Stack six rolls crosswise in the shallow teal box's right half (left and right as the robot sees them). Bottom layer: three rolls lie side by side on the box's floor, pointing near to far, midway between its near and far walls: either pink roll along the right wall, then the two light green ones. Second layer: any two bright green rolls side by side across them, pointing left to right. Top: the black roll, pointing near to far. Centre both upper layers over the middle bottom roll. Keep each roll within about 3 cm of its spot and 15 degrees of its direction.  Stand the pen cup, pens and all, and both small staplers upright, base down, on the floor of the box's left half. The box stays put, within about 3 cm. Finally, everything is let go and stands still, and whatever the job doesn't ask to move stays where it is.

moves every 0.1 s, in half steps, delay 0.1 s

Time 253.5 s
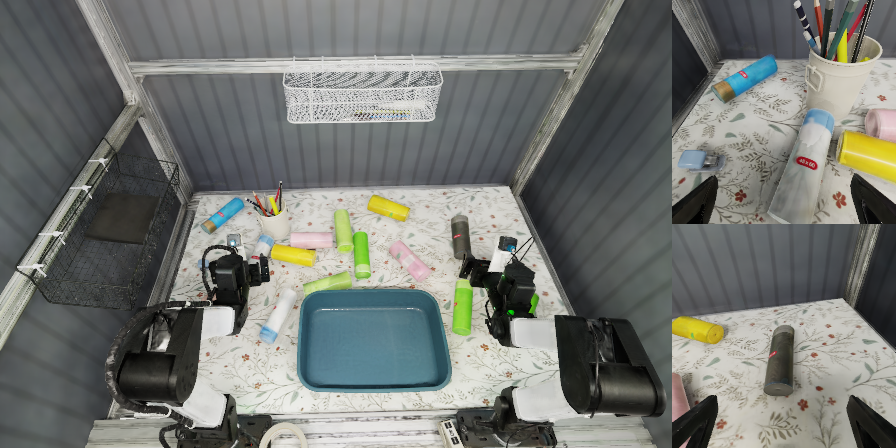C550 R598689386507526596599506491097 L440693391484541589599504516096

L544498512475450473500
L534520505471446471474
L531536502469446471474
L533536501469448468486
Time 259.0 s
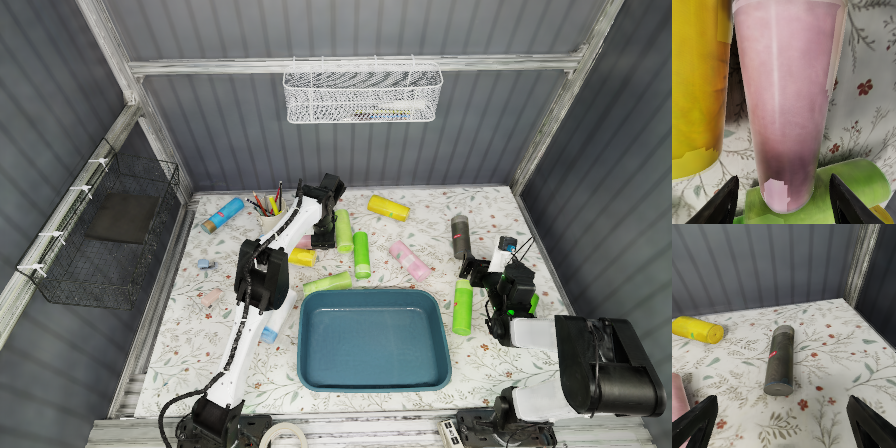C550 R598689386507526596599506491097 L491712416501596526498474596065

L489526508
L489530506
L488532507
L486532505
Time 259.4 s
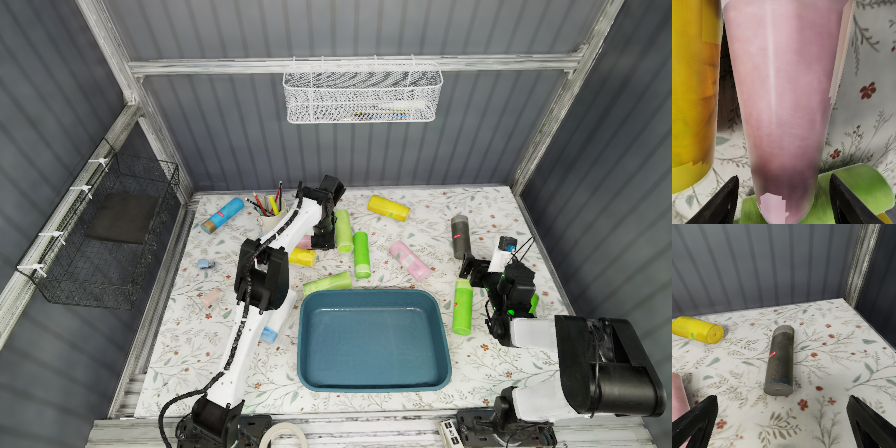C550 R598689386507526596599506491097 L491714416501596526498474596065

L486526505
L488520504
L488516501
L488514501
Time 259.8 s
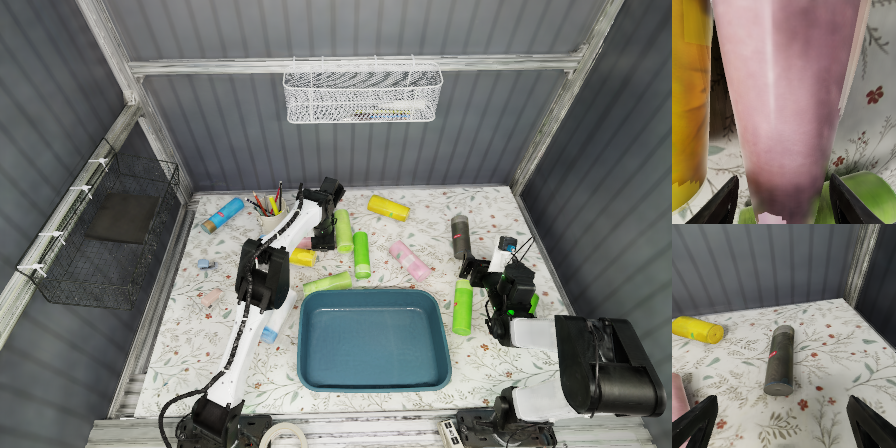C550 R598689386507526596599506491097 L491715417501596526498474596065

L488512501
L488512501
L487512499
L492510499
